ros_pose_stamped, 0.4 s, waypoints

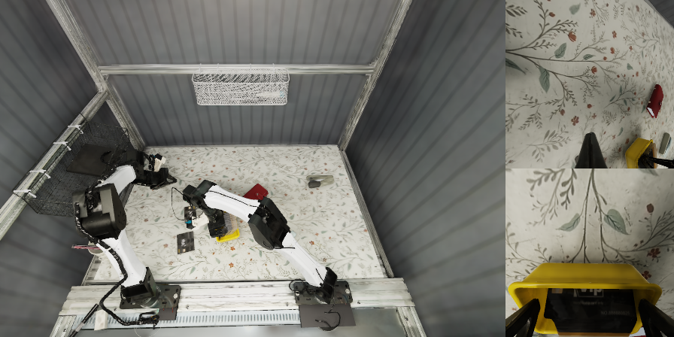R 255 74 53, 2 -12 -99, 97 25 -1, 94. L 450 296 99, 39 -56 -73, -2 -80 60, 0. Camera -124 -59 886, 63 -1 -78, -2 -100 -1
right_pose: {position: {x: 0.2547, y: 0.0743, z: 0.0526}, orientation: {x: 0.613, y: 0.788, z: -0.040, w: 0.046}}
right_gripper: {position: 0.0941}
left_pose: {position: {x: 0.4496, y: 0.2957, z: 0.0992}, orientation: {x: 0.930, y: 0.054, z: 0.190, w: 0.311}}
left_gripper: {position: 0.0000}

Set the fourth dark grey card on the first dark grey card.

right_pose: {position: {x: 0.2558, y: 0.0731, z: 0.0507}, orientation: {x: 0.612, y: 0.789, z: -0.042, w: 0.045}}
right_gripper: {position: 0.0945}
left_pose: {position: {x: 0.4493, y: 0.2957, z: 0.0993}, orientation: {x: 0.930, y: 0.055, z: 0.189, w: 0.311}}
